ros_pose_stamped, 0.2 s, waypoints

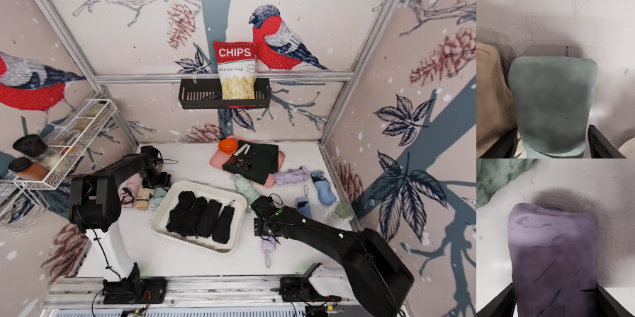R 206 -179 30, 25 -1 -97, -1 -100 0, 70. L 416 321 31, 13 1 -99, 5 -100 0, 67. Camera -53 -56 797, 64 0 -77, -1 -100 -1
right_pose: {position: {x: 0.2065, y: -0.1791, z: 0.0297}, orientation: {x: 0.992, y: -0.005, z: 0.128, w: 0.003}}
right_gripper: {position: 0.0704}
left_pose: {position: {x: 0.4160, y: 0.3212, z: 0.0309}, orientation: {x: -0.998, y: -0.025, z: -0.066, w: 0.002}}
left_gripper: {position: 0.0669}

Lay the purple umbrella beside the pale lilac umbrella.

right_pose: {position: {x: 0.2071, y: -0.1800, z: 0.0330}, orientation: {x: 0.992, y: -0.009, z: 0.128, w: 0.004}}
right_gripper: {position: 0.0718}
left_pose: {position: {x: 0.4133, y: 0.3212, z: 0.0338}, orientation: {x: -0.998, y: -0.025, z: -0.062, w: 0.002}}
left_gripper: {position: 0.0684}
